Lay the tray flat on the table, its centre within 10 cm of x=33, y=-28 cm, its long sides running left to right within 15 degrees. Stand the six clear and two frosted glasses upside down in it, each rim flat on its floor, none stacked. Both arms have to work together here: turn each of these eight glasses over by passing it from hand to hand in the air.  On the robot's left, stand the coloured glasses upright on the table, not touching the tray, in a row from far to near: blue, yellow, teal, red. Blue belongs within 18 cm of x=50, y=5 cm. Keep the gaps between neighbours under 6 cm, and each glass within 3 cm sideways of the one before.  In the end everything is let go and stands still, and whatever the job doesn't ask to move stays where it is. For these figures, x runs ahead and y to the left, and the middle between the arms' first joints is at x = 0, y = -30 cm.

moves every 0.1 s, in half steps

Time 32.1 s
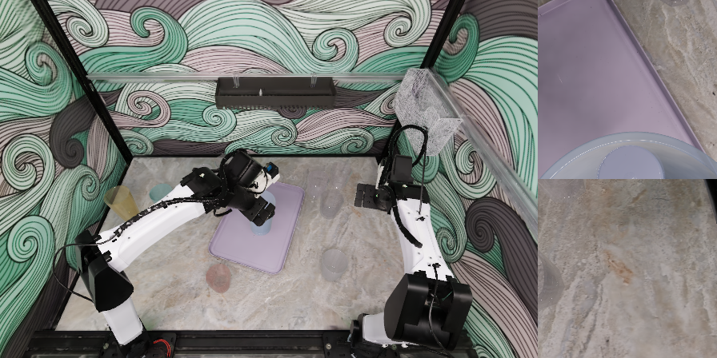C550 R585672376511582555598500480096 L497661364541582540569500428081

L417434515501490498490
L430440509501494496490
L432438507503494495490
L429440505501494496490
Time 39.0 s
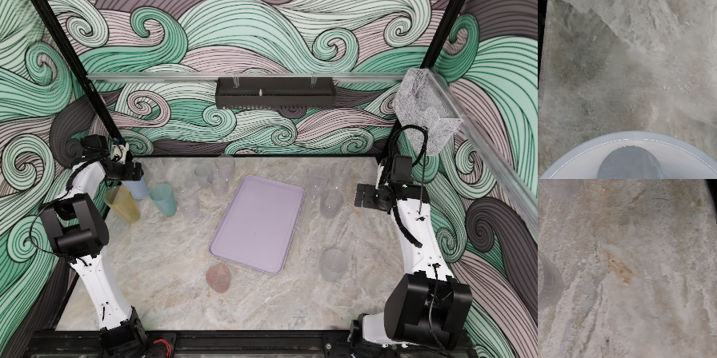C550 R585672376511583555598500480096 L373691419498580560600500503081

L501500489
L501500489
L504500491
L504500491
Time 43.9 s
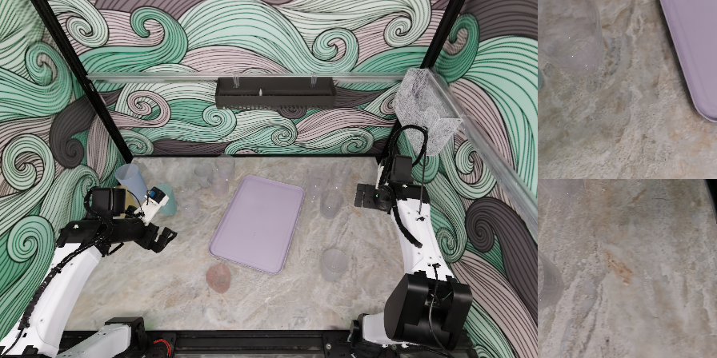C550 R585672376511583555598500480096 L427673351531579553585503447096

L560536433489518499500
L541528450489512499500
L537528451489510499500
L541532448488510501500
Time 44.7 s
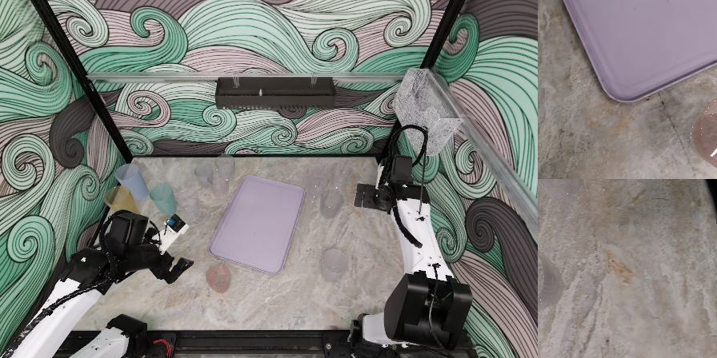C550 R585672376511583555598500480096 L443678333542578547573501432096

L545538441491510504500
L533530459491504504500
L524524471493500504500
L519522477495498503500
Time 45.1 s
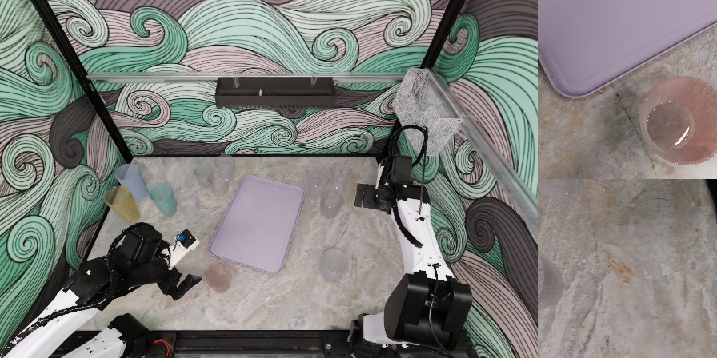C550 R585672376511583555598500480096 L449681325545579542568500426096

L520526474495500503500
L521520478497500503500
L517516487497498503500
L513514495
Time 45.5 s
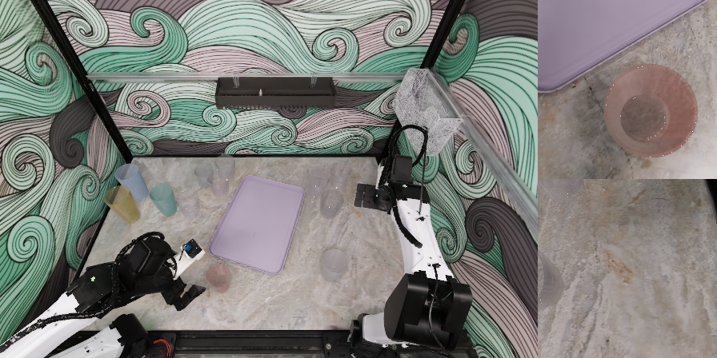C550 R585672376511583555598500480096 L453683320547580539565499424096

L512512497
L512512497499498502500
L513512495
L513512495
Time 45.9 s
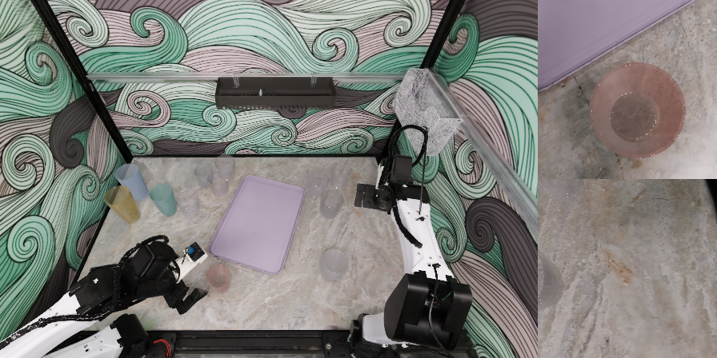C550 R585672376511583555598500480096 L455684318547580538564498423096

L511510495500500502500
L507508502
L503506505
L504506507
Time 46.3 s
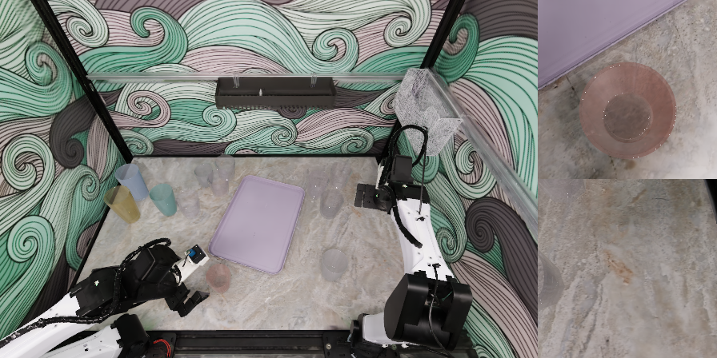C550 R585672376511583555598500480096 L455684317548579538564498423096

L503506505
L503508505
L503508505
L503508505
L503506503
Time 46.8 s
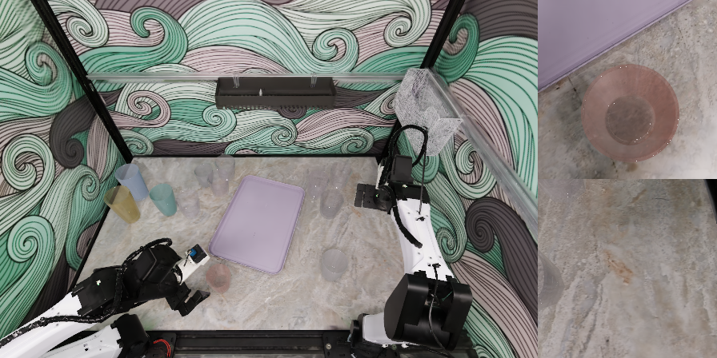C550 R585672376511583555598500480096 L456685318547580538564499423096

L500504502
hold
hold
hold
L503530505
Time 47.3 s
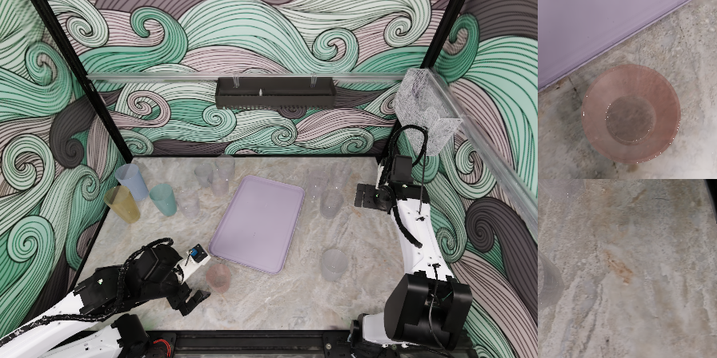C550 R585672376511583555598500480096 L456686318547580538564499423096

L509558510
L514576513
L527566524
L539546531505500495500
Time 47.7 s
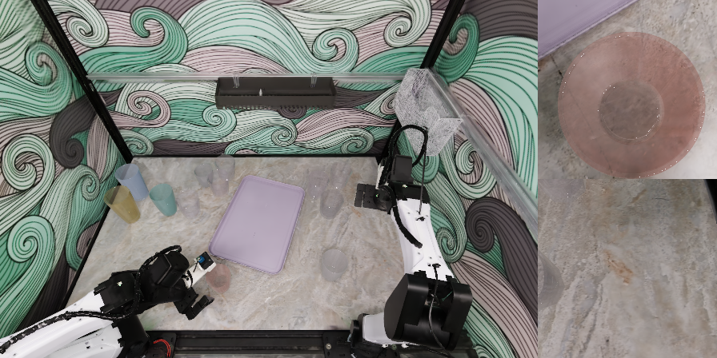C550 R585672376511583555598500480096 L457699319543583535564499423096

L542532535508500492500
L539520533508500492500
L535508532508500490500
L534498529508500492500
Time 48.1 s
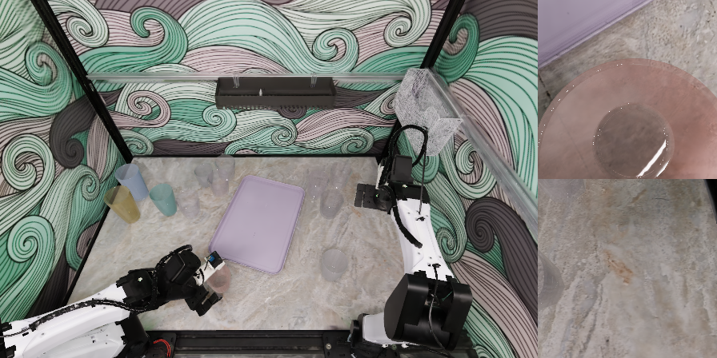C550 R585672376511583555598500480096 L461706323543583536564499424096

L529496524506500492500
L525496518504500493500
L521496517503500495500
L518498516
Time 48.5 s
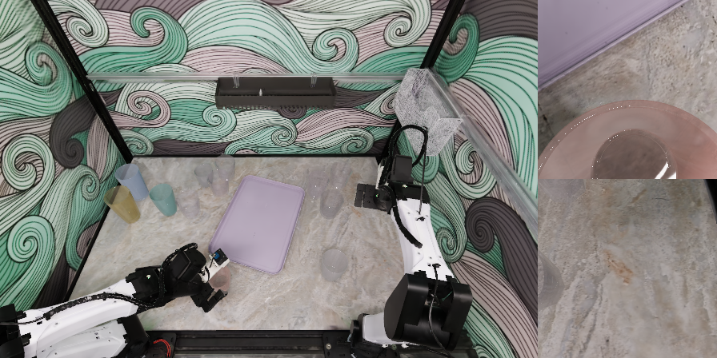C550 R585672376511583555598500480096 L464707325544582536565500424096

L518496516
L518492516
L517488512503500495500
L515484511505500495500
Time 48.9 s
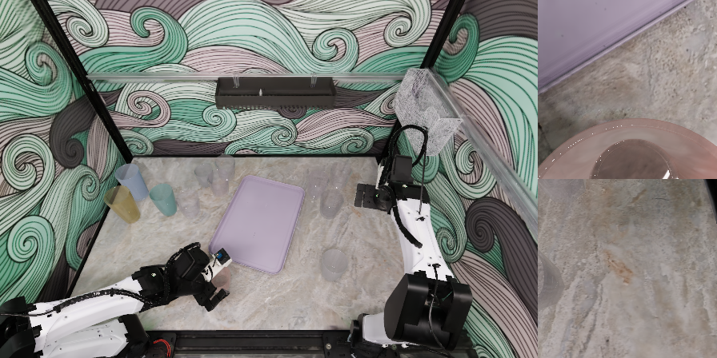C550 R585672376511583555598500480096 L465709326543583536565499424096

L513482509505500495500
L511484510503500495500
L508484506
L508486506
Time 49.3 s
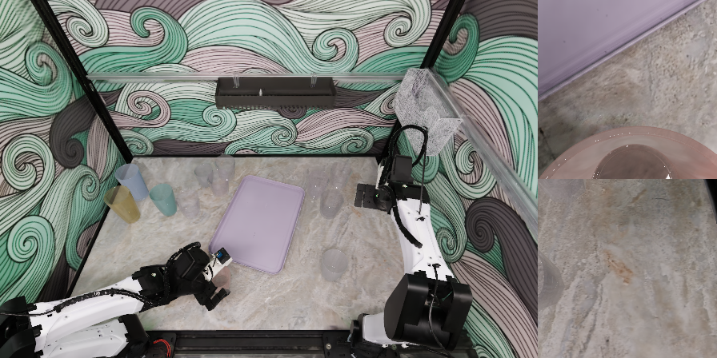C550 R585672376511583555598500480096 L465708327544582537565500424096

L509486504
L507488504
L504494501
L500498500
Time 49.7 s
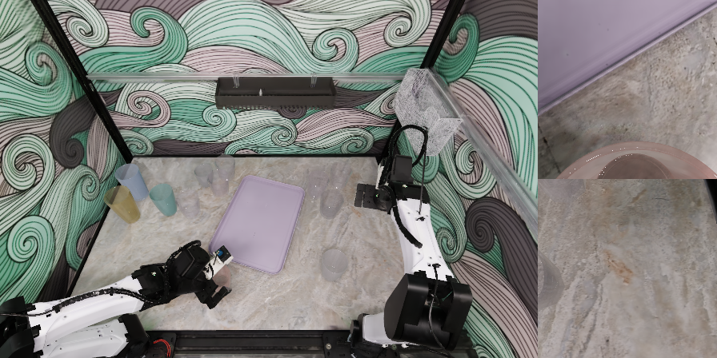C550 R585672376511583555598500480096 L466706327545581538565500424096

hold
hold
L501500498500502500461
L500500498500502500461
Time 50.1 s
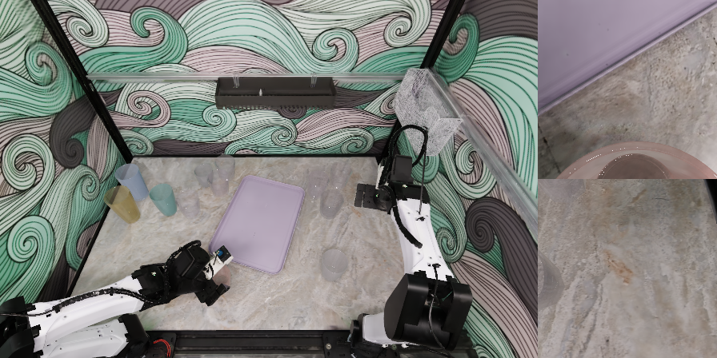C550 R585672376511583555598500480096 L466706327545581538565500424075

L500500498500500500479
L500500498500500500485
L500500498500500500485
L498500500500500500485
L498492500
L500484498
L490470501500496500490
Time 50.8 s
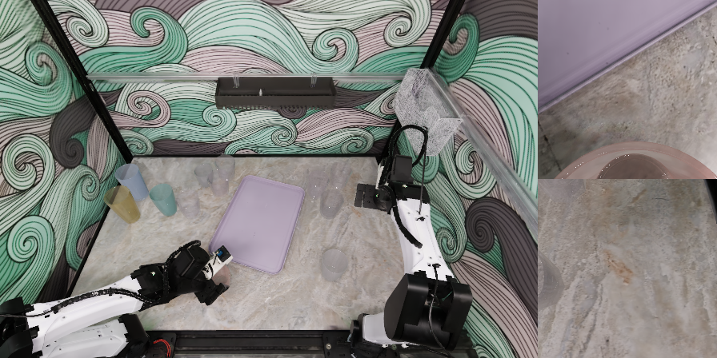C550 R585672376511583555598500480096 L466705327545581538565500424072

L482458502500492500490
L456462507500480500490
L430472509499470502490
L407492509495460503490
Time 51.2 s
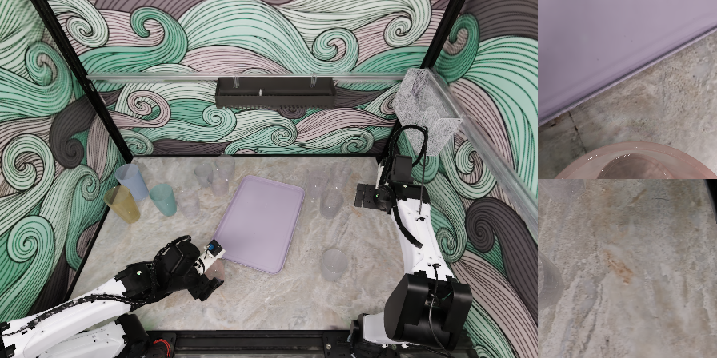C550 R585672376511583555598500480096 L463699328545579542569499428072

L397504509495456505490
L415514507494462508490
L412526502492462510490
L408530503490460511490
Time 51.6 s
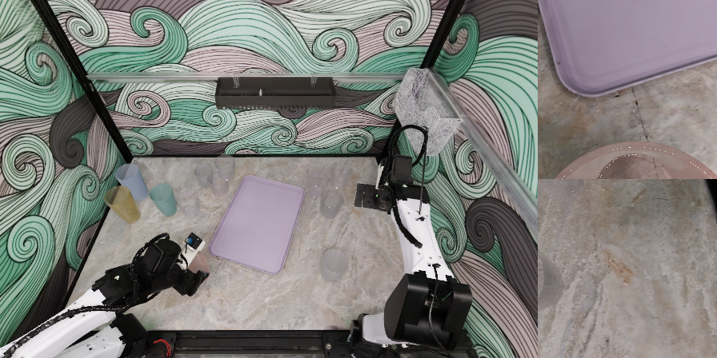C550 R585672376511583555598500480096 L449695331536578551583498444072

L416528503492464508490
L414526501492464508490
L412522502493462506490
L421522499493468506490
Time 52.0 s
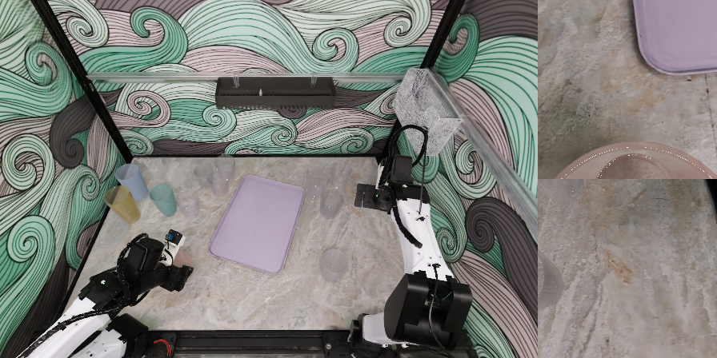C550 R585672376511583555598500480096 L436695333524578558593498464072

L423524497493468506490
L421524497491470506490
L431524497493474504490
L430520499493472504490
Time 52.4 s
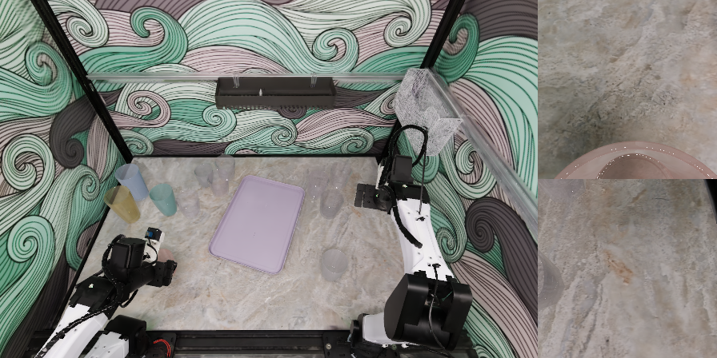C550 R585672376511583555598500480096 L423696335511578561599499484072

L430520499492472502490
L438518499494476501490
L434518500494476501490
L433518503494474501490
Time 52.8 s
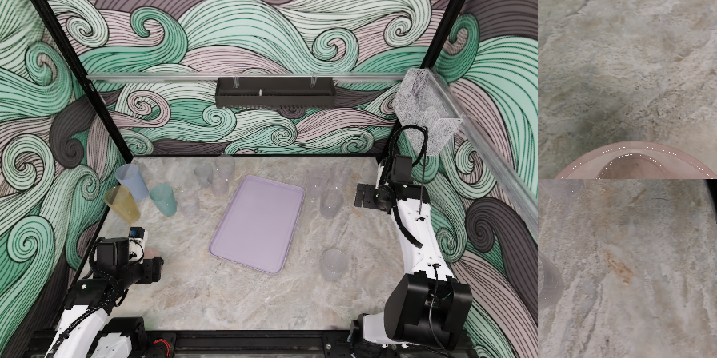C550 R585672376511583555598500480096 L411696335499579561600499502072

L441516503494478500490
L438512507496476501490
L432504515500474500490
L438500518502476501490
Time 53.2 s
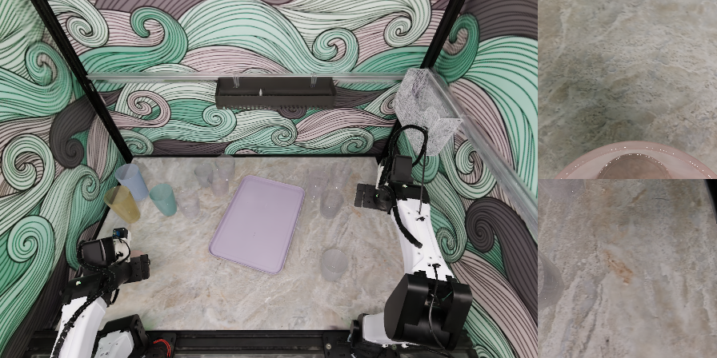C550 R585672376511583555598500480096 L402699335491582557599499517072

L431494522505474503490
L426488525507472504490
L428484526509474504490
L424486525509470504490
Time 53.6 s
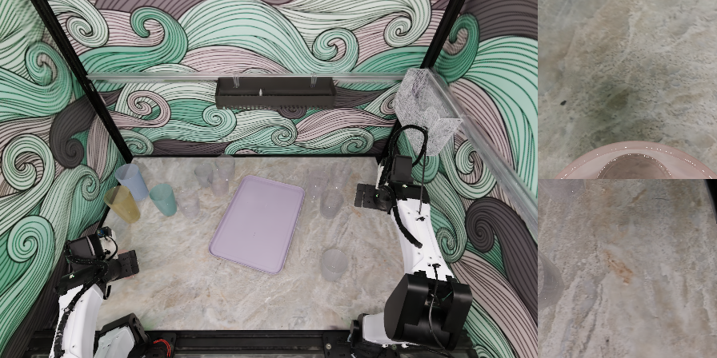C550 R585672376511583555598500480096 L390700336481583553594499535072

L420484526507468504490
L425484523507470504490
L429490522507472504490
L438498518508474506490
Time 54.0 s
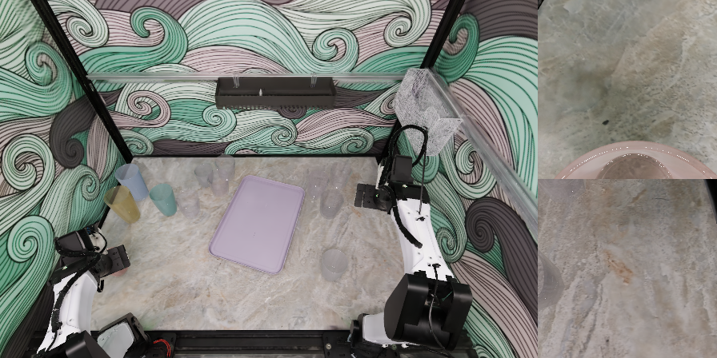C550 R585672376511583555598500480096 L381701338475583549588498547072

L442498515508476506490
L454496514506482507490
L462502512506484507490
L468504510506488507490
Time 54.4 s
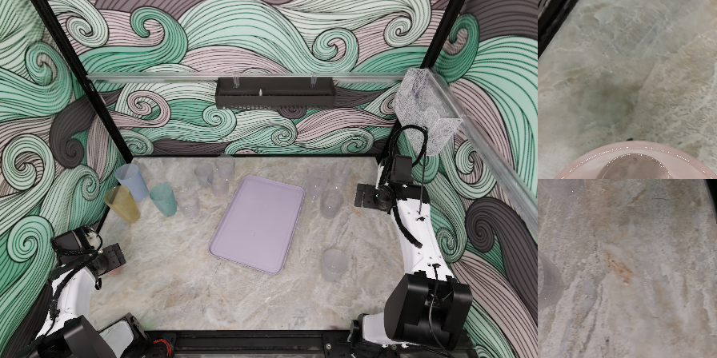C550 R585672376511583555598500480096 L376702339471583549585498553072

L471508509505488505490
L474516504503490503490
L480518501501490504490
L485522498499492504490
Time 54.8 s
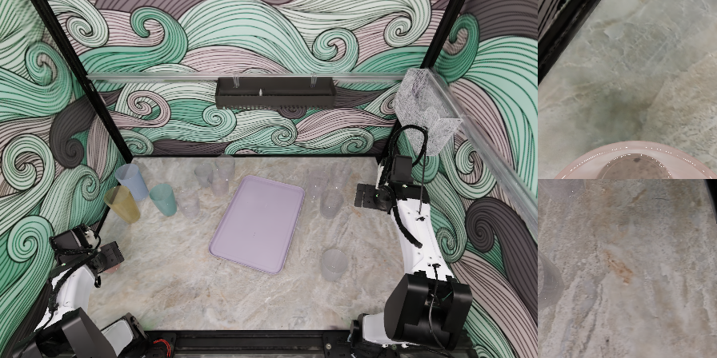C550 R585672376511583555598500480096 L374703341469581549583498556072

L488526495499494502490
L490526494
L492522494
L492516494
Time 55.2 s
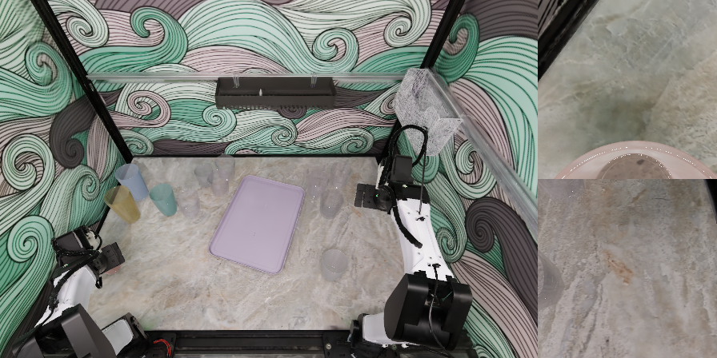C550 R585672376511583555598500480096 L373704341468581549583498556072

L493512496
L492512494
L494514493
L494512493
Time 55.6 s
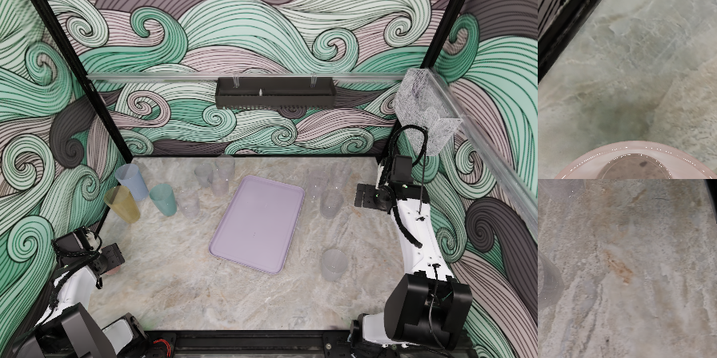C550 R585672376511583555598500480096 L373705340468581549582499557072

L495508495
L496502499
hold
hold
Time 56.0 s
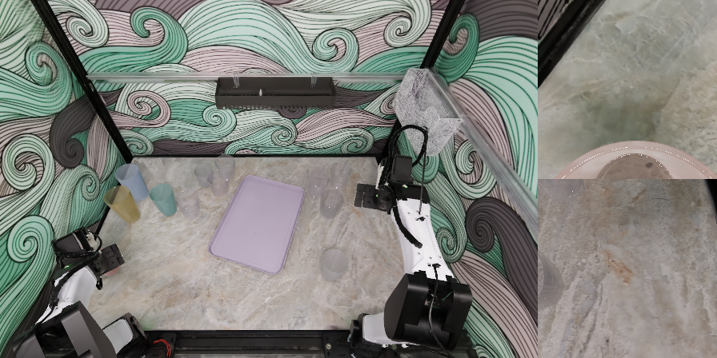C550 R585672376511583555598500480096 L372706340467581548582499558072

hold
hold
hold
R500500500500500500460 L502500500500500500525
R500500500498500500460 L502500500500500500525
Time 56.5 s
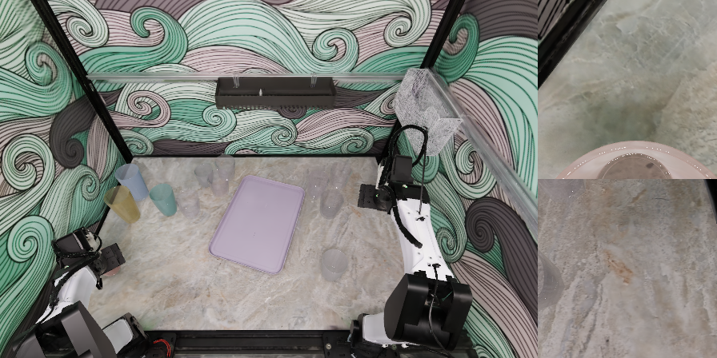C550 R585672376511583555598500480067 L372706340466581548582499558087

R500500500500500500460 L502500500500500500518
R500500500500500500479
R500500500500500500488
hold
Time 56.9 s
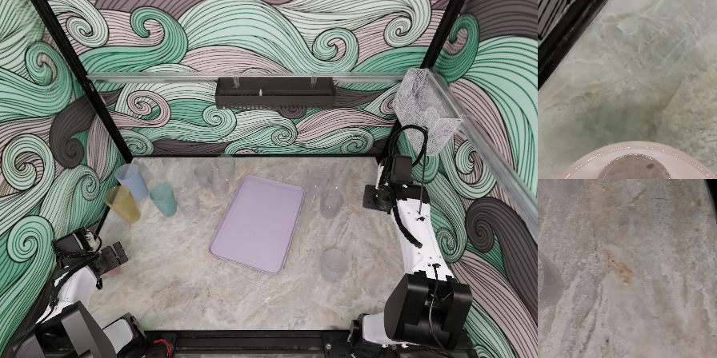C550 R585672376511583555598500480037 L372706340466581548581499558096

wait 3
R492502500498500500500 L501492498
R485506500 L501486498
R468514498492502502500 L502462500
R450522496489502505500 L502442500
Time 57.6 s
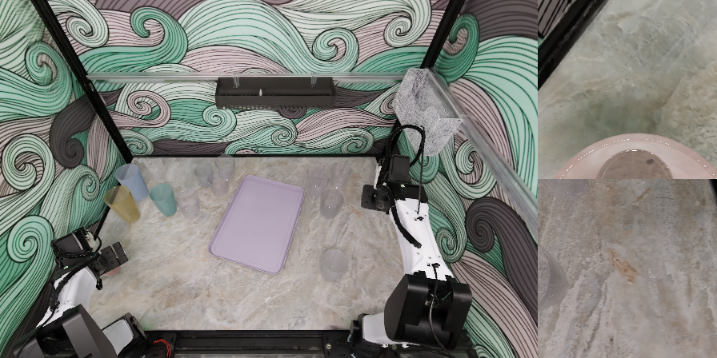C550 R582672376511583555598500481037 L372704339466581548581499558096

R430532493485504506500 L509420512
R424540492483508506500 L517412518500496498500
R445536493484510504500 L522440513
R449538492483512504500 L534460518495492495500
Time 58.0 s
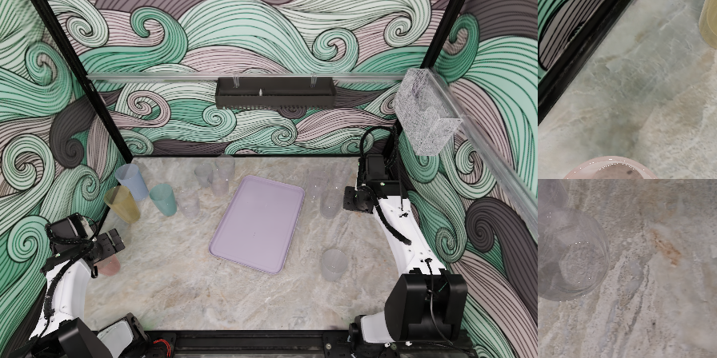C550 R570675376507586551598502483037 L374692344465579551582499557096

R448538490482514502500 L544470528493490496500
R447534493484512502500 L544472534495490497500
R443530494484512502500 L537472542497484497500
R448526497486514501500 L538478544498480499500
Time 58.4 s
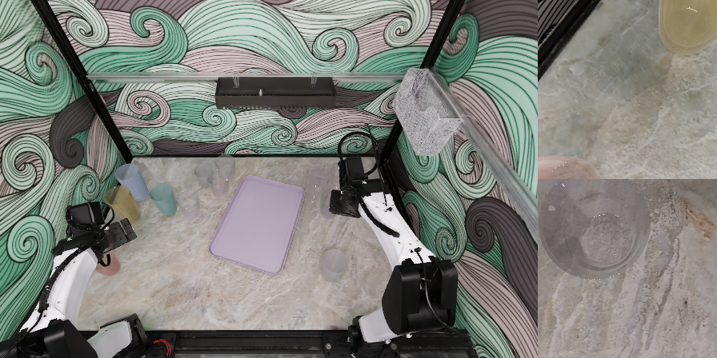C550 R561681374507590543598502480037 L382688350467580550582498558096

R446524499486514501500 L539478550496480499500
R443526496486512501500 L547476554498480500500
R443528494484512502500 L542476553498478500500
R443528494486512501500 L539478550498478500500
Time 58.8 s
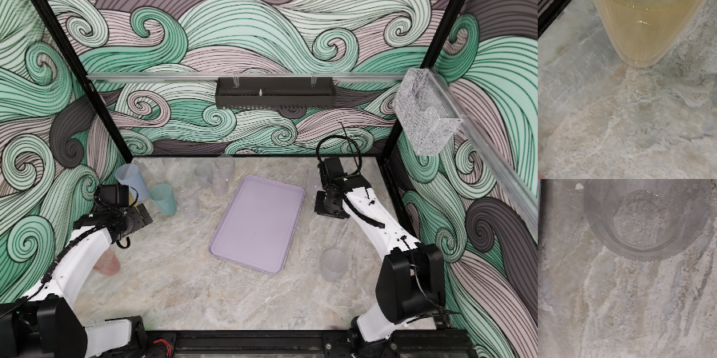C550 R550685374506593537597502478037 L393685362465581547579498562096

R441528494486512501500 L540478552498478500500
R440530492484512502500 L542478551497478503500
R442528492484512500500 L542478551497480503500
R444528491484512500500 L543480549497480503500
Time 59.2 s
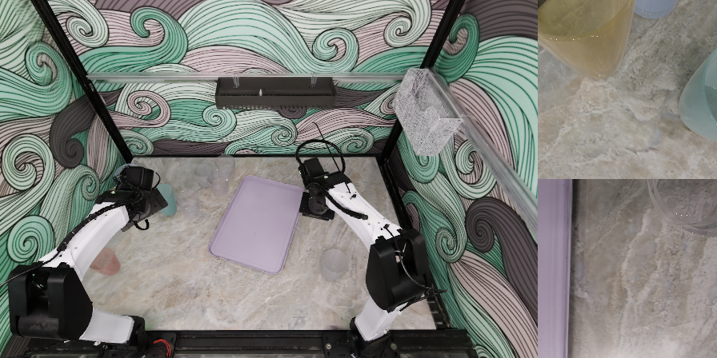C550 R539689374505595531597503475037 L402682373463581546575497566096

R444528489484510500500 L540482546495480503500
R448528488484510500500 L539484542495482503500
R465522490487508499500 L523490525493486504500
R472520488487508499500 L514494515493488506500
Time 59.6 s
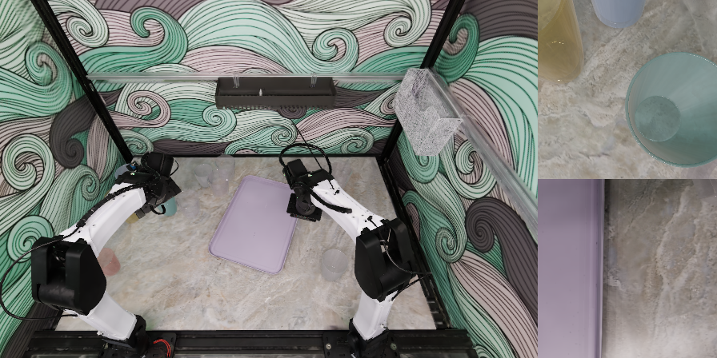C550 R531692374505596526596502473037 L409679382461581544571495570096

R477518489489508499500 L511494512491488506500
R475518490489506499500 L515492517491490506500
R475518490489504499500 L516494515493492506500
R481518488489504499500 L510498508491492506500
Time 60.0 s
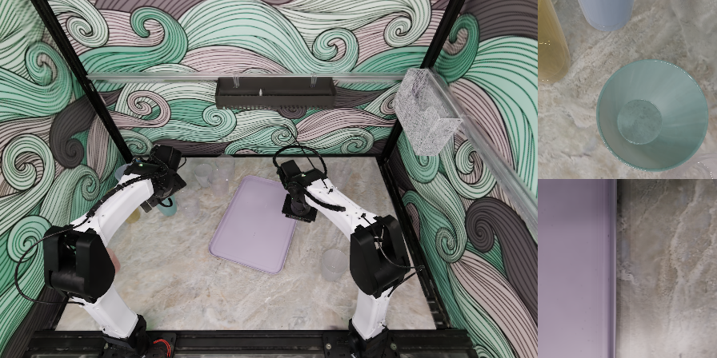C550 R528693374505597524596502471037 L413678386460581543568495573096

R485514489489504499500 L504500501491494506500
R487514489489502499500 L502500501491494506500
R487514489489502499500 L502500500491496506500
R485516489489502499500 L505498503492496508500
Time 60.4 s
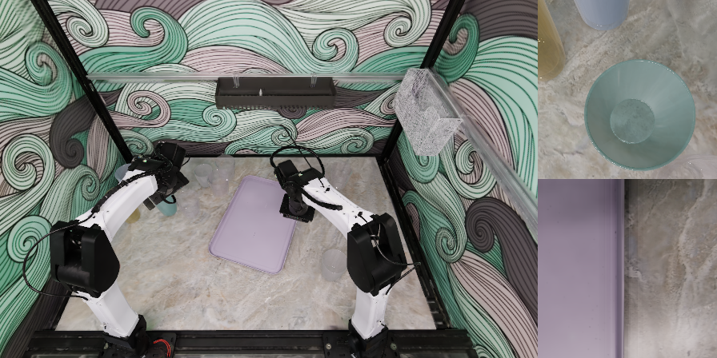C550 R526693374505597523595502470037 L415677388460581542567495574096

R484516487489502499500 L505498505492496508500
R487514489491502498500 L502500501492496508500
R491512488491502498500 L497504495491498506500
R495510489491502498500 L494504491491498506500
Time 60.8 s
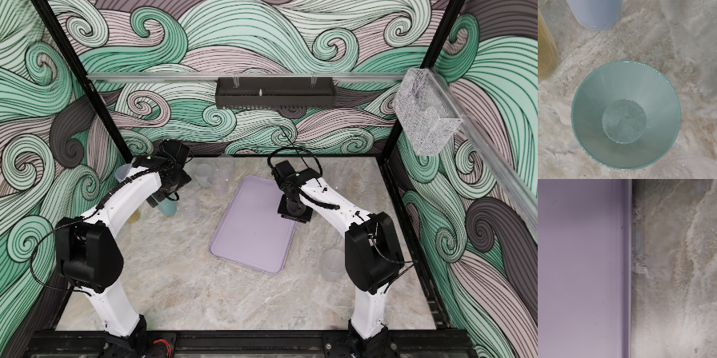C550 R525694373504597522595502470037 L416677389459581542566495575096

R496512491491502498500 L494504491492498508500
R498512490491500498500 L494504491492498508500
R498512490493500498500 L494502491492498508500
R498510490493500498500 L494502493493500506500
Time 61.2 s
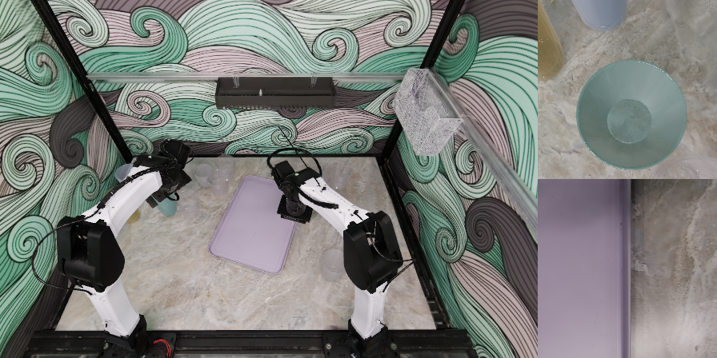C550 R524695373505598520595501470037 L416677389457581540566498575096

R498506492 L495502495495500503500
R499502496 L497502497
hold
hold
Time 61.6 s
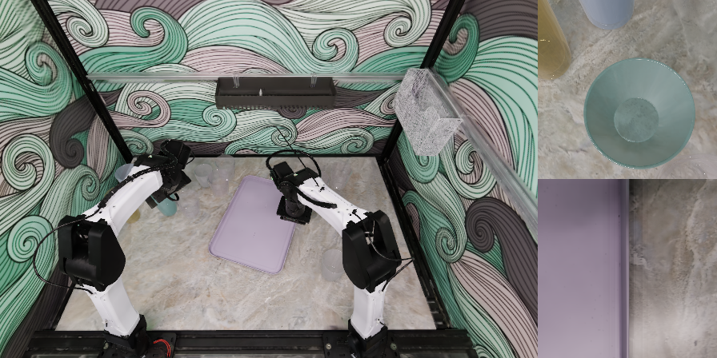C550 R524695372505598519595500470037 L415677388456581538566500575096

hold
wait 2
R500520502 L496526509
R500540502 L492554517502500500500
R500570502 L484574525
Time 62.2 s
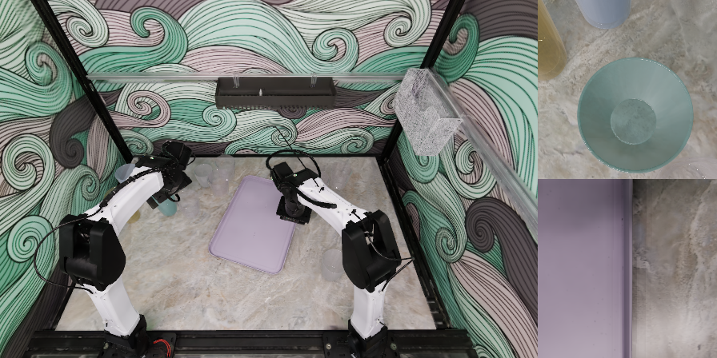C550 R524697372505598519595501470037 L415681389456581539566500575096

R504590499 L478582528
R502580501 L477560531
R498566507 L477544533506500499500
R497552511507500502500 L479534530508502498500
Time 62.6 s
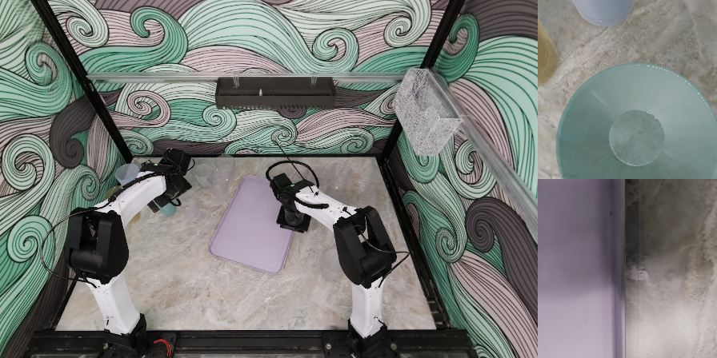C550 R524709372506598517595499470037 L412690393455581538566501576096

R498548507505500503500 L480536528
R500544502 L482534519
R502536501 L484528518
R502530500 L485524516
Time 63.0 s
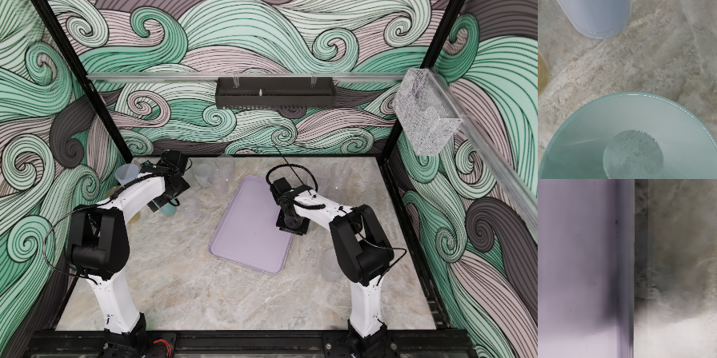C550 R524713373505598519595501470037 L409693396454580539565500576096

R502526500 L487522516
R505526497 L487522514
R505526495 L489520513
R506528492 L489516515500502494500
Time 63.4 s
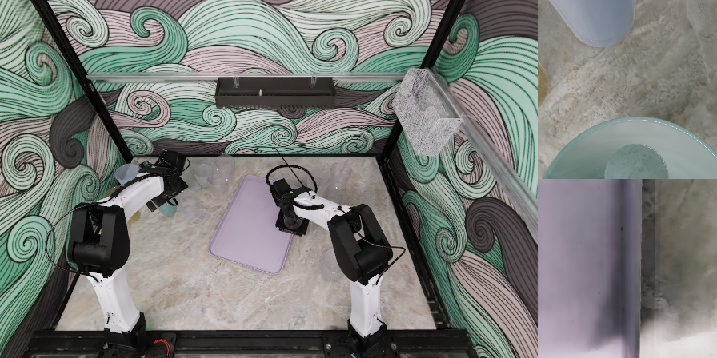C550 R524715373505598520595501470037 L406695397454580539565501576096

R506524492 L493514514500502494500
R506522492 L499510513500504494500
R506518492 L503504512502504493500
R506516492 L505500511504504493500
